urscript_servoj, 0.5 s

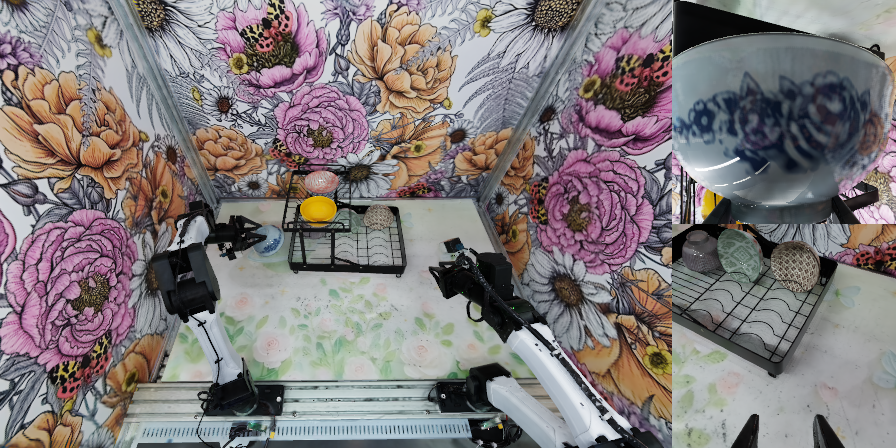R joints 10 48 37 -22 -12 -9, 283 -220 205, 77 35 -53, 42 -91 1, 31. L joints 20 120 95 -55 65 -101, 449 309 165, 38 -82 -43, 91 42 -1, 48. Camera -129 70 892, 64 -1 -77, -1 -100 0
servoj([0.1770, 0.8446, 0.6404, -0.3805, -0.2165, -0.1491]) # right
rq_move(169) # right
servoj([0.3561, 2.0931, 1.6528, -0.9616, 1.1276, -1.7653]) # left
rq_move(122) # left

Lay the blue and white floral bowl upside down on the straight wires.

servoj([0.1769, 0.8446, 0.6403, -0.3850, -0.2183, -0.1491]) # right
rq_move(166) # right
servoj([0.2394, 2.2183, 1.8172, -1.0816, 1.2249, -1.6821]) # left
rq_move(206) # left
